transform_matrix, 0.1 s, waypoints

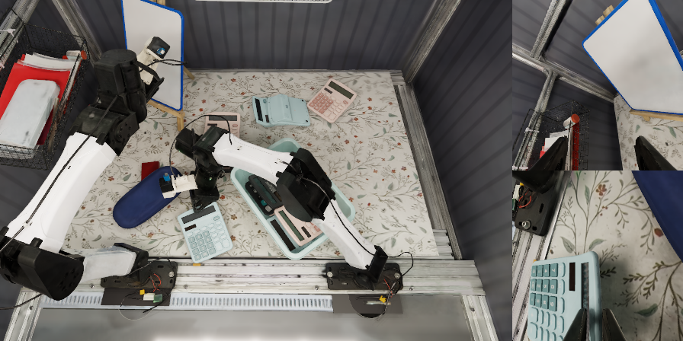R 174 157 63, -46 35 -82, 88 31 -37, 12. L 403 279 365, 91 31 -28, -2 -63 -78, 58. Camera -126 -18 870, 46 1 -89, 1 -100 0
right matrix: -0.122 0.879 -0.461 0.174 0.885 0.307 0.351 0.157 0.450 -0.365 -0.815 0.063; gripper: 0.012
left matrix: 0.411 -0.025 0.911 0.403 -0.716 -0.628 0.305 0.279 0.564 -0.778 -0.275 0.365; gripper: 0.058

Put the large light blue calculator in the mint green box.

right matrix: -0.184 0.921 -0.344 0.183 0.823 0.336 0.459 0.160 0.538 -0.198 -0.819 0.105; gripper: 0.000
left matrix: 0.414 -0.028 0.910 0.403 -0.715 -0.629 0.306 0.278 0.564 -0.777 -0.281 0.365
